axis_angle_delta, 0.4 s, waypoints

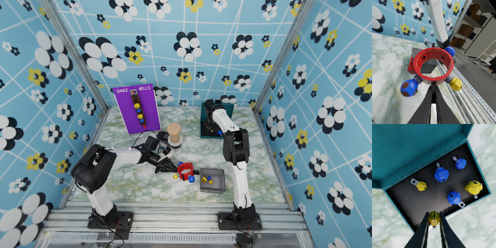R 514 -227 61, 27 -17 -95, -53 -85 1, 20. L 206 2 115, -39 -90 -18, -89 32 33, 8. Camera -110 -53 880, 63 1 -78, 1 -100 0

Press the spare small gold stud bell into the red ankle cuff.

right position: -3.2 0.6 1.1; rotation: 0.03 -0.07 -1.00 10.8; gripper: 0.0
left position: 0.0 0.0 0.0; gripper: 0.0
